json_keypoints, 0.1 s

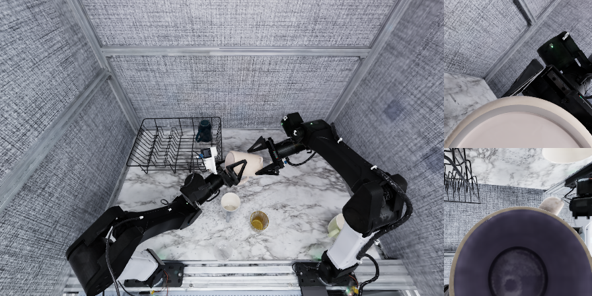R 318 -55 264, -14 88 -46, -98 -19 -5, 95. L 309 11 272, 66 -73 13, -60 -42 68, 86. Camera -61 65 795, 64 0 -77, 0 -100 0
{"right": {"points": [334.7, -160.4, 319.0, 374.0, -44.7, 266.7, 261.6, -65.9, 260.7]}, "left": {"points": [229.6, 99.6, 255.5, 277.7, -10.7, 307.7, 341.2, 33.6, 235.4]}}

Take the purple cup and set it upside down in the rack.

{"right": {"points": [336.1, -183.8, 318.3, 372.9, -70.4, 259.2, 260.1, -93.6, 256.7]}, "left": {"points": [242.0, 122.7, 298.2, 299.1, 20.4, 339.6, 342.0, 49.1, 300.6]}}
